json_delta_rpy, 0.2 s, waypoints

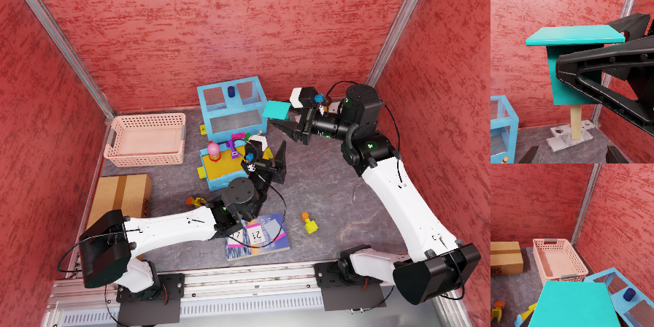R 315 -95 407, 45 88 -11, 87 -41 27, 44. L 270 -83 344, 88 -44 15, -47 -86 22, 44. Camera -119 4 887, 53 -1 -85, -6 -100 -2

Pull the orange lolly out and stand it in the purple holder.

{"right": {"position": {"x": -4.3, "y": 2.6, "z": 8.8}, "rotation": {"roll": 1.0, "pitch": -1.4, "yaw": 1.1}, "grip": 0.37}, "left": {"position": {"x": 0.0, "y": 0.0, "z": -0.3}, "grip": 0.50}}
